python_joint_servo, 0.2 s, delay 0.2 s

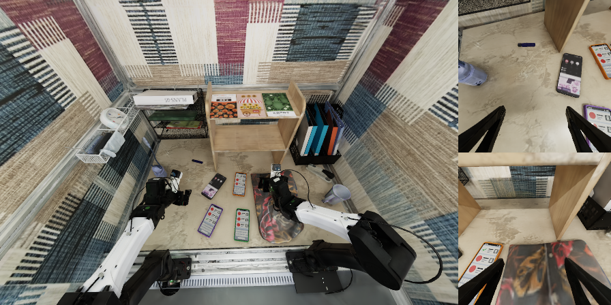R joints 32 79 29 21 31 16, 357 -186 116, 90 -4 -44, -5 -100 0, 90. L joints -1 59 34 -19 11 14, 304 266 122, 68 -21 -70, -32 -95 -3, 90. Camera -24 37 799, 63 -2 -78, -5 -100 -1
right.servo_j([0.566, 1.382, 0.515, 0.362, 0.542, 0.282])
right.gripper.move(0.090)
left.servo_j([-0.021, 1.034, 0.595, -0.332, 0.187, 0.236])
left.gripper.move(0.090)

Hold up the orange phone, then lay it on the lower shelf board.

right.servo_j([0.778, 1.563, 0.764, -0.021, 0.727, 0.611])
left.servo_j([-0.224, 1.017, 0.833, -0.745, 0.154, 0.270])
